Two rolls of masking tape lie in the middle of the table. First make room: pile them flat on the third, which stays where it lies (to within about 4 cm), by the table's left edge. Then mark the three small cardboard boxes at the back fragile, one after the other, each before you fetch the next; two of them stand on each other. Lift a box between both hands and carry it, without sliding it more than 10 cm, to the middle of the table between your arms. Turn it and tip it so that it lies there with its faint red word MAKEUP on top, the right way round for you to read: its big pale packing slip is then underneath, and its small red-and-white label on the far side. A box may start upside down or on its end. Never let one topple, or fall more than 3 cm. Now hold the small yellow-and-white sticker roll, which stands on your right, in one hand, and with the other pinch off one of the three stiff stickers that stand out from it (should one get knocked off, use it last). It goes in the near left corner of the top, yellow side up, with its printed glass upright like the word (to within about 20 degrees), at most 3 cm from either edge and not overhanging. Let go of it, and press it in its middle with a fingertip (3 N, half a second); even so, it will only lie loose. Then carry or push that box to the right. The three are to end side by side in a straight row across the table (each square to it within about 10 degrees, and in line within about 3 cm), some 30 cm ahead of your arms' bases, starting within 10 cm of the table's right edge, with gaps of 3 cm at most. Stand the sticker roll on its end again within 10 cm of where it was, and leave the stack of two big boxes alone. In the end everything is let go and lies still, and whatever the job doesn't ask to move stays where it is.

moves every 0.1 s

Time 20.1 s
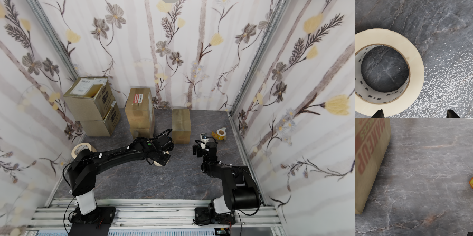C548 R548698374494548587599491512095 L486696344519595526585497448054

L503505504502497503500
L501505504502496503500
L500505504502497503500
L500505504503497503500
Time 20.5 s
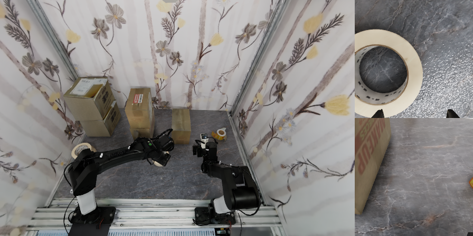C548 R548698374494548587599491512095 L487696344519595526585497448054

L500504505503497503500
L500504505503497503500
L501504504502498503500
L500502503
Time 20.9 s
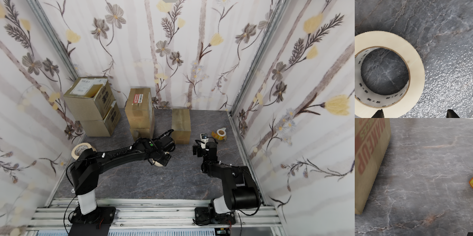C548 R548698374494548587599491512095 L487697345516595528586500449054

hold
hold
hold
hold
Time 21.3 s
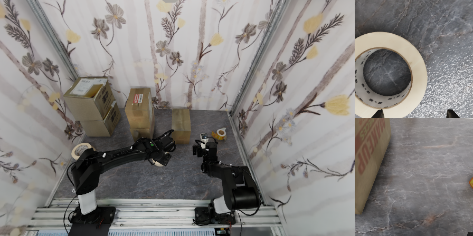C548 R548698374494548587599491512095 L487697345515595528587501450054

hold
L503507502
L505514504
L508524507
L510529510
L509523509
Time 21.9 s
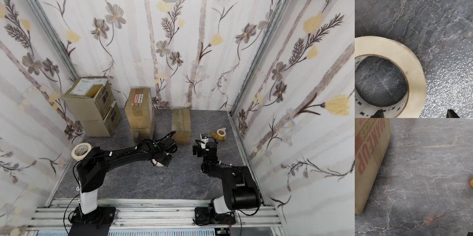C548 R548698374494548587599491512095 L489703347514595527587502450054

L507521508
L505518508
L504518507
L501516505
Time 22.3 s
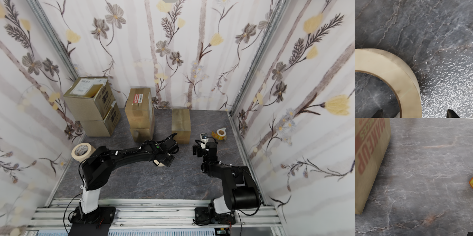C548 R548698374494548587599491512095 L491708348515595528587501450054

L500515504
L499514503
L499516503
L498516502
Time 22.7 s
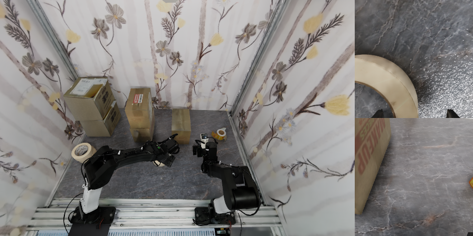C548 R548698374494548587599491512095 L493710349516594529587501450054

L497516502
L497516503
L496515502
L496513502
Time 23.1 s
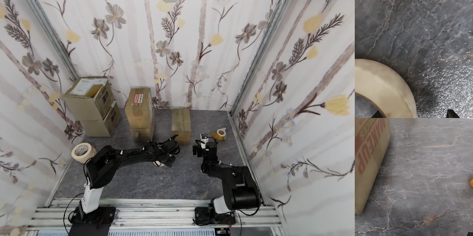C548 R548698374494548587599491512095 L493712350516594529587500450054

L495510501
L495509501
L494508501
L494508501
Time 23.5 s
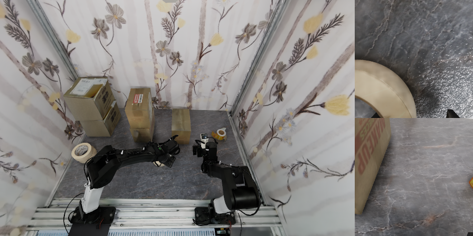C548 R548698374494548587599491512095 L493713350516594529587500450054

L494507501
L496505501
L499503500
hold
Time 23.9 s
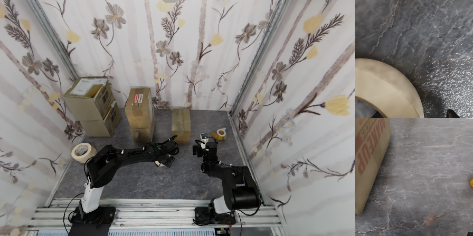C548 R548698374494548587599491512095 L492714350515595529587501450054

hold
hold
hold
hold
L500500499500500499460
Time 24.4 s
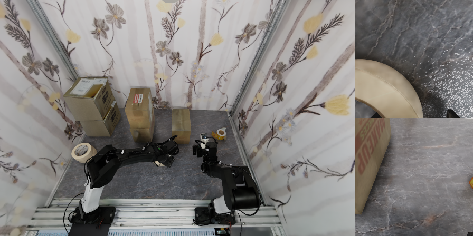C548 R548698374494548587599491512095 L492715351515595529586502450045

L500500499500500499460
L501500498499500499464
L503500496499500499476
L502500496499500499476
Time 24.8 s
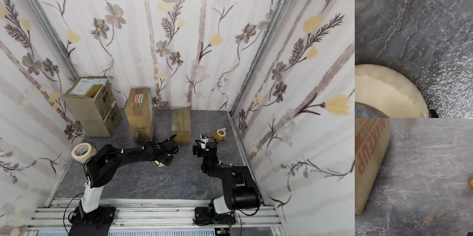C548 R548698374494548587599491512095 L491715352515594529587502450024

L502500497499500499476
L502490497
L502480496
L497464497
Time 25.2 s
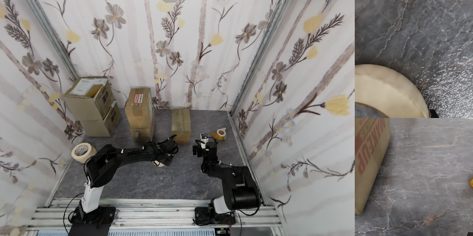C548 R548698374494548587599491512095 L491714351515595528587501451024

L493449497
L480445499
L469444506505500498490
L463447510507500497490
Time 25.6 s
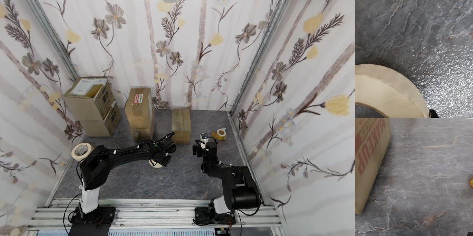C548 R548698374494548587599491512095 L486707347515596523586499449024

L453458514507499498490
L450468514506500499490
L451473512506501499490
L468474511507502499490
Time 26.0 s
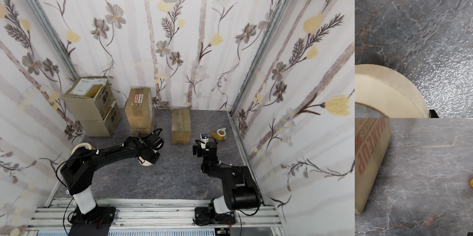C548 R548698374494548587599491512095 L470703348513597522588499452024

L471472512508502498490
L469471513508503497490
L461471512508502497490
L468472515509501498490
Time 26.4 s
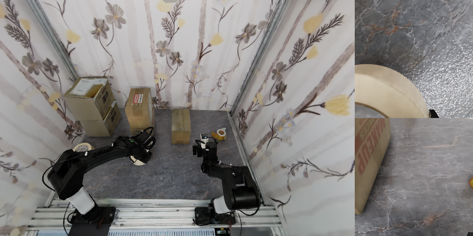C548 R548698374494548587599491512095 L459702348514597522588498452024

L469472514509502498490
L467474512508503499490
L459475510508503499490
L467475512508501499490
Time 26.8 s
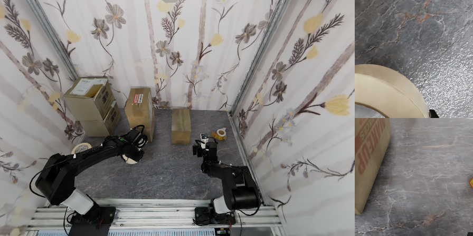C548 R548698374494548587599491512095 L448700349515596522588498452024

L466475511508502500490
L465476511508503500490
L459476509507504500490
L465477509507502501490
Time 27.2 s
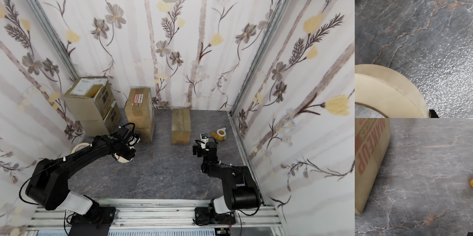C548 R548698374494548587599491512095 L437698351515596523588498453024

L466477509508503501490
L464478507507504501490
L458478507507504500490
L465478508507503501490
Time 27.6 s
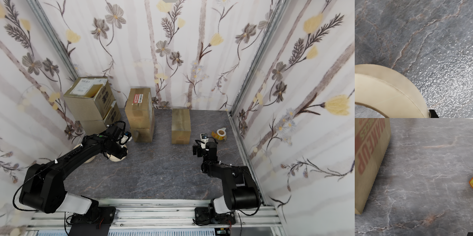C548 R548698374494548587599491512095 L425696351515596523589498454024

L466479507507504501490
L465479506507505501490
L458477506507504501490
L465477507508503502490
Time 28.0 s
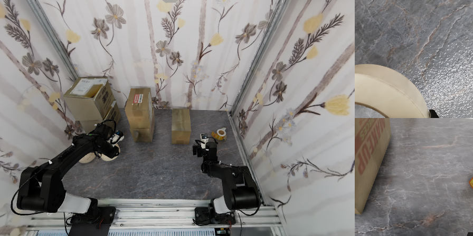C548 R548698374494548587599491512095 L414695351515596523589497454024

L467476507508504502490
L466475508508505501490
L458472510509505501490
L465473512509504502490
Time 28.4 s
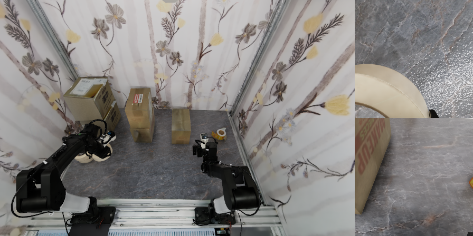C548 R548698374494548587599491512095 L402694351516596523589496455024

L466473513509505503490
L465476512507506502490
L458476511507505502490
L464479510506503502490
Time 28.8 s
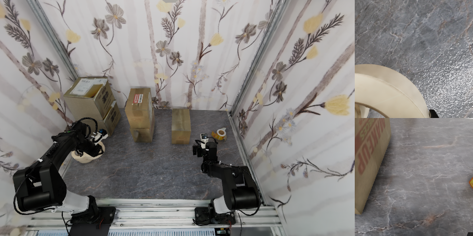C548 R548698374494548587599491512095 L391692352516596524589497454024

L466479509506505503490
L464478509506505502490
L461477510506505502490
L455481509507503503490
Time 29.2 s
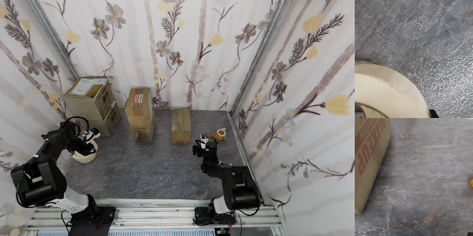C548 R548698374494548587599491512095 L381691353516596524589497454024

L460484508506504503490
L469486507506505502490
L478492508506505502490
L486496508506505502490
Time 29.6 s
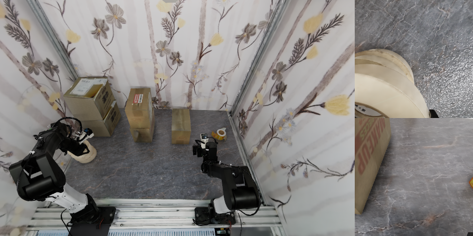C548 R548698374494548587599491512095 L372692353516596523588497452024

L490498509506504502490
L491497509507503502490
L491498507506502502490
L492498506506501502490
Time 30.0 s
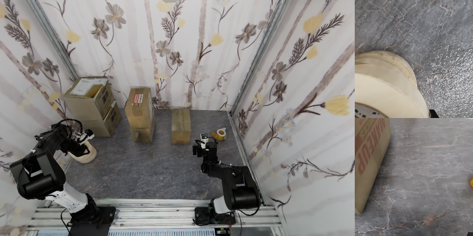C548 R548698374494548587599491512095 L372695353516596524587497451024

L492498507506501502490
L493497507506501502490
L493498507505501502490
L493500506504500502490
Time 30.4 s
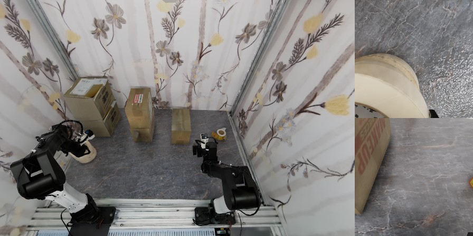C548 R548698374494548587599491512095 L371696354516595526587499450024

L493499504503500501490
L493499503503500501490
L493499503503500501490
L494499503503500501490
